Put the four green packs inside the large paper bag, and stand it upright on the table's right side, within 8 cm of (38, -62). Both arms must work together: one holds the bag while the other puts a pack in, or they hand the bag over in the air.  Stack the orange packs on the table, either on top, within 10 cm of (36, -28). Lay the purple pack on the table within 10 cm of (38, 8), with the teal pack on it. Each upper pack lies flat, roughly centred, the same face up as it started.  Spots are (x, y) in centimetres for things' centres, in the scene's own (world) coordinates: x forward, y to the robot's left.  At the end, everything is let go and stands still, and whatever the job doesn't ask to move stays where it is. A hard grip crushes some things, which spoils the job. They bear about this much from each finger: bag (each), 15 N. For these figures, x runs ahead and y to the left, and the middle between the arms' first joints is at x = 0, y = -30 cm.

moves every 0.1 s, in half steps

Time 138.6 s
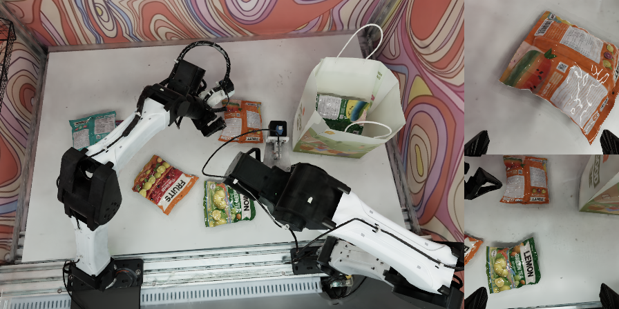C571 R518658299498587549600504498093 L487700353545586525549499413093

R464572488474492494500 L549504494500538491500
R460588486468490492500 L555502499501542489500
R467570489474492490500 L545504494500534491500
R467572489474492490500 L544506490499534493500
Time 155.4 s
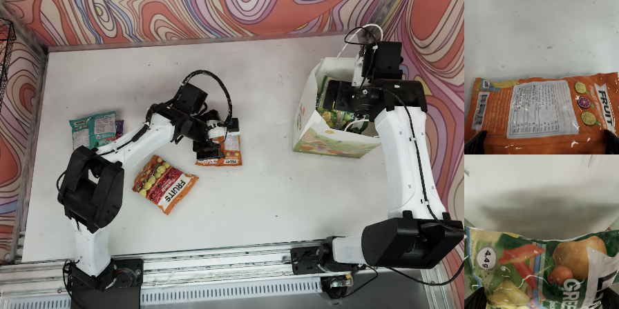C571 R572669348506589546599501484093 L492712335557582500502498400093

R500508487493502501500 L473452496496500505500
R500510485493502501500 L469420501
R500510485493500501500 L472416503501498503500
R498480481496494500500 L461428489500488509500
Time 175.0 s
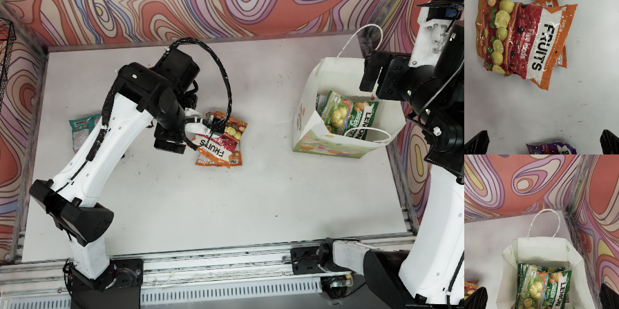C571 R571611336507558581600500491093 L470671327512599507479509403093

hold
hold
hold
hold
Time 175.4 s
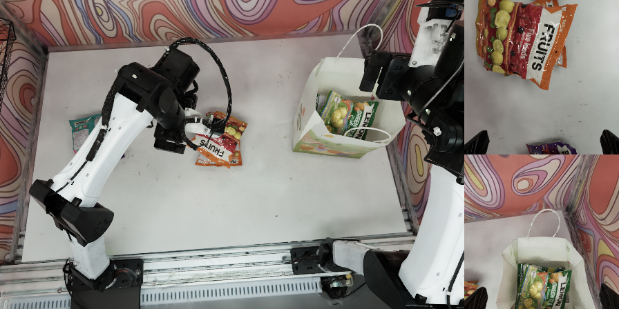C571 R571611336507558581600500491093 L470671327512599507479509403093

done
